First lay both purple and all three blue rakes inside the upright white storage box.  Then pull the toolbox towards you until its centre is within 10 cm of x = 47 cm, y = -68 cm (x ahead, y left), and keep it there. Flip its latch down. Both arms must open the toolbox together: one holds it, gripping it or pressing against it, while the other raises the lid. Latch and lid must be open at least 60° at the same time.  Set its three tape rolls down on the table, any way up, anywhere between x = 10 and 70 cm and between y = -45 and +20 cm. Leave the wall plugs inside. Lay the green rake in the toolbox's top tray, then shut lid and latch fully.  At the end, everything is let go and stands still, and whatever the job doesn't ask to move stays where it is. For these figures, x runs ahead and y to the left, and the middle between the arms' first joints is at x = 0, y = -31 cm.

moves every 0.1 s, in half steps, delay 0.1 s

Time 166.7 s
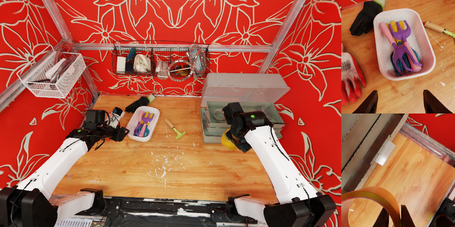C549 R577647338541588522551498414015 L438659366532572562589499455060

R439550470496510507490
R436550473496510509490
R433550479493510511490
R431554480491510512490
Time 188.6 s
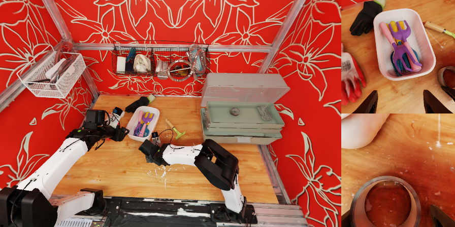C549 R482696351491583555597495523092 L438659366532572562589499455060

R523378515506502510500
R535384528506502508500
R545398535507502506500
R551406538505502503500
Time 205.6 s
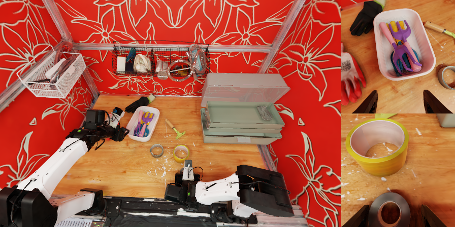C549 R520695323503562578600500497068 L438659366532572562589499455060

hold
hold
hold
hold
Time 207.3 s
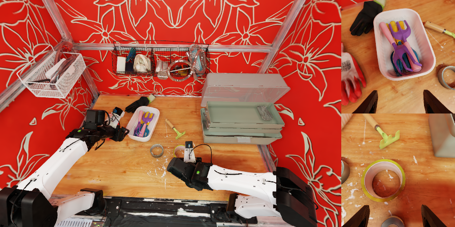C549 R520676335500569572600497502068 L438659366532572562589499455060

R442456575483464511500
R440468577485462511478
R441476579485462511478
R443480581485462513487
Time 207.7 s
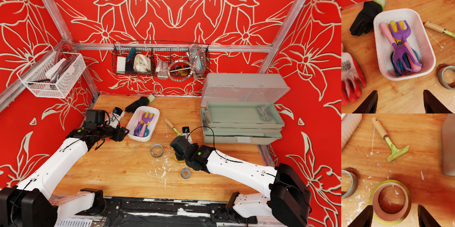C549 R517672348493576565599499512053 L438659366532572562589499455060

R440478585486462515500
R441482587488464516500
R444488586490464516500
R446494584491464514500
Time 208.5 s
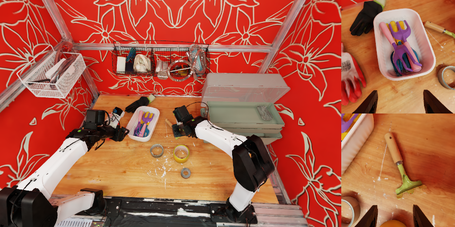C549 R509674375478585548595507531046 L438659366532572562589499455060

R458508577484462515500
R464504549489470514500
R465508539487468513500
R466510531487468513500
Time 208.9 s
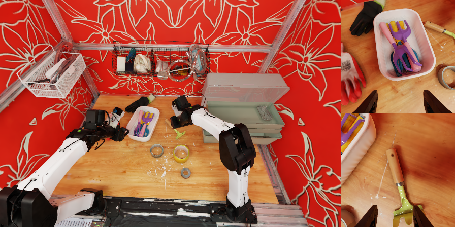C549 R507677387471588539591512540046 L438659366532572562589499455060

R464510543487468513500
R473508527491476512500
R480510518489478512500
R481508512489478512500
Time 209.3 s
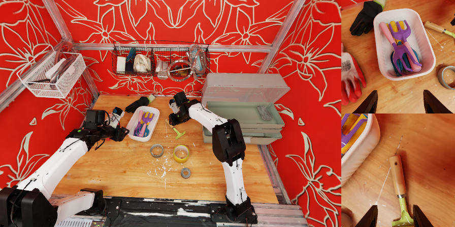C549 R504680393467589531587516547046 L438659366532572562589499455060

R475506521491478514500
R480508518493480515500
R481508512491480514500
R481506512493482513500
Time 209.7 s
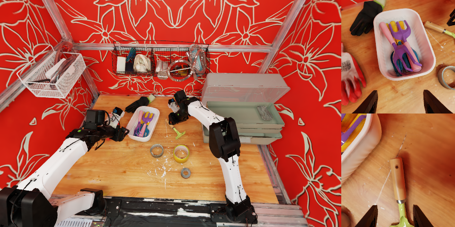C549 R503683395464590523583520552046 L438659366532572562589499455060

R478502516495482513500
R480504514493482513500
R483502511495486513500
R486500507497488514500
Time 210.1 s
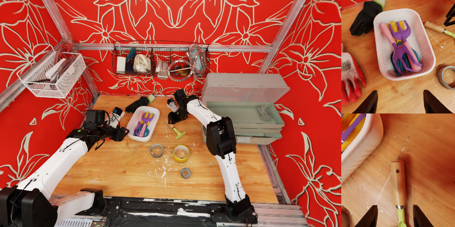C549 R502684396463591519581522555046 L438659366532572562589499455060

R487496501497490512500
R485494503499492512500
R485494505499492512500
R484494507501494513500
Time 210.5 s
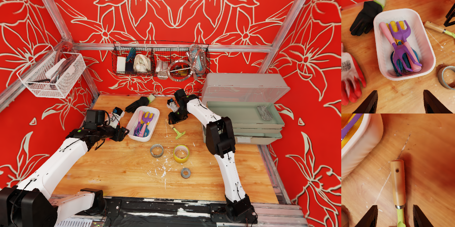C549 R502685396462591516579523556046 L438659366532572562589499455060

R486494507501494513500
R490496506502496509500
R492498506501498506500
R495498505
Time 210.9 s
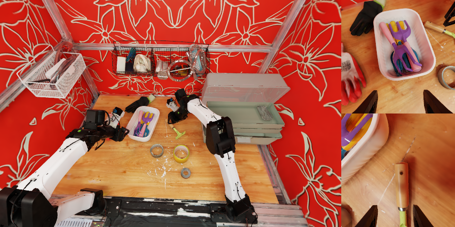C549 R501684397458589515577527558046 L438659366532572562589499455060

R497498503
hold
hold
hold
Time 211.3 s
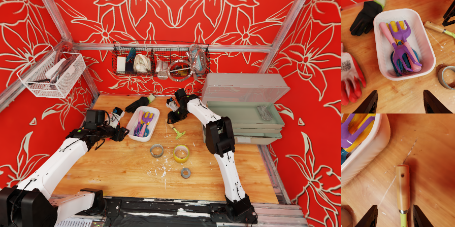C549 R500684397456589515576528558046 L438659366532572562589499455060

R501522496502498498500
R502544492
R503558488
R502550490
R498532502
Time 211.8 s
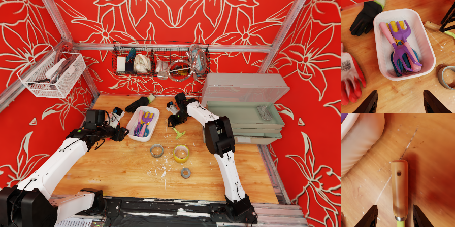C549 R501692396457589513576528558046 L438659366532572562589499455060

R497530503
R498524500502498500460
R501518496500498500460
R499512494500498500475
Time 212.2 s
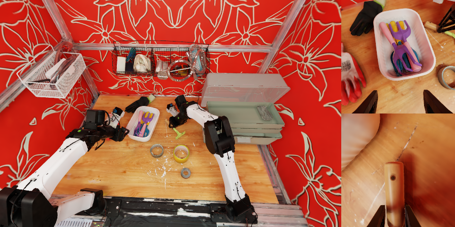C549 R500695396456588515576528559024 L438659366532572562589499455060

R499512494498498498478
R499512494498498498478
R502512492498498498477
R502492492
R504472491
R507452485
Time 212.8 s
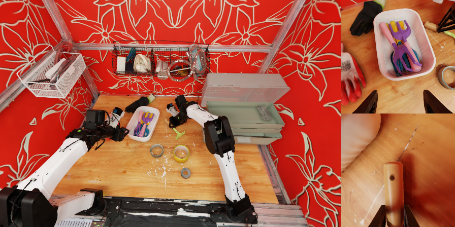C549 R500695397456588515575527560023 L438659366532572562589499455060

R510434484
R510412484
R507394485
R504398491507502504490
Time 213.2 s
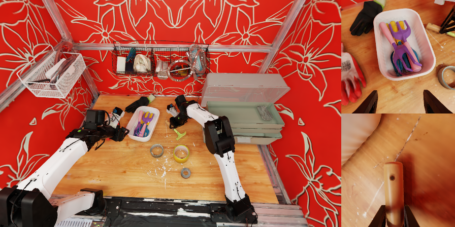C549 R501694394458590511576528559023 L438659366532572562589499455060

R503410497509502504490
R502430498507502504490
R502444500505502503490
R502448500505502503490
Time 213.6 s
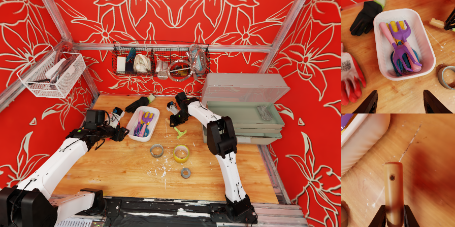C549 R502688393457590512575528559023 L438659366532572562589499455060

R500448502505502503490
R499450504507502504490
R499460504505502503490
R500476502
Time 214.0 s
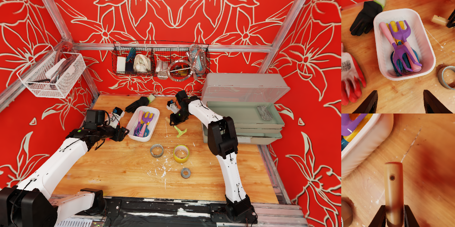C549 R502683393456589513575528560023 L438659366532572562589499455060

hold
R502510498
R502512498
R500512500
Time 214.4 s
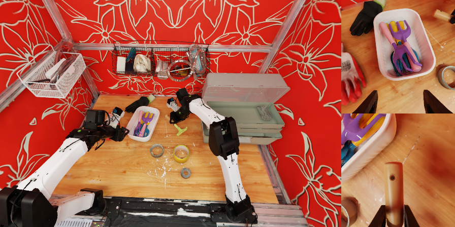C549 R502680393456588515575527560023 L438659366532572562589499455060

R500512500
R500510500
R500510500
R500510500
R500510500
R500510500
R515488489500512498490
R530466478498524500490
R544444469500536498490
R551410475506542499490
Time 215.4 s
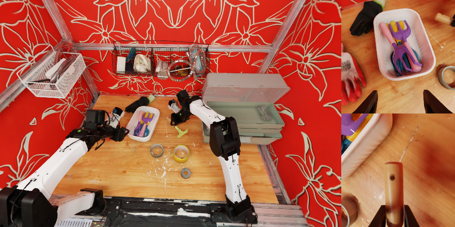C549 R504682390458590513579529554023 L438659366532572562589499455060

R551394481512546501490
R551400481512546501490
R556416478507546497490
R557428474503548497490
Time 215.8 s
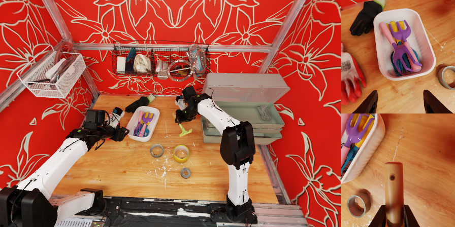C549 R511667386460589524588529538023 L438659366532572562589499455060

R563432473501550494490
R568432470501550494490
R572432473501552494490
R578434474501554496490
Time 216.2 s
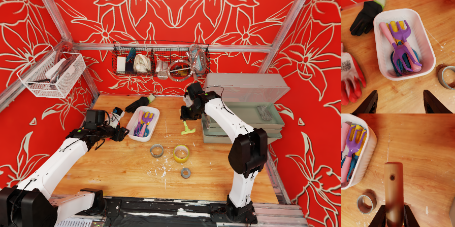C549 R518656383467588533594529518023 L438659366532572562589499455060

R583438478499554496490
R584440482499556494490
R587438489501556494490
R588432493503556495490
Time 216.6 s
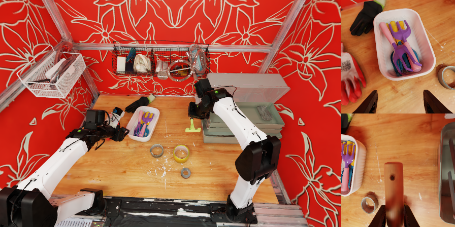C549 R528648380476589538596528493023 L438659366532572562589499455060

R591430498505558495490
R595430499505558495490
R594434501506558493490
R596440501504556493490
